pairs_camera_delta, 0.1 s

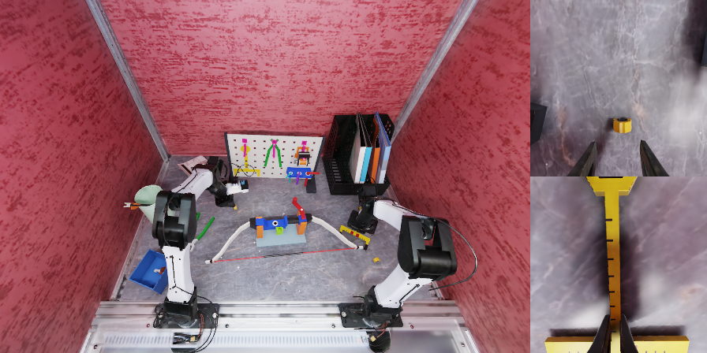R 390 225 943, 7 53 85, 86 39 -31, 8. L -147 110 972, 35 51 78, 23 76 -60, 41. Camera 879, 2 -63 -77

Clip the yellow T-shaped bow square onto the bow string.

R: position x=+0 y=+0 z=+0 rotation rx=+0.0 ry=-0.1 rz=-0.1 grip=-8 | L: position x=+0 y=+1 z=-1 rotation rx=-0.9 ry=-0.1 rz=-0.1 grip=+1
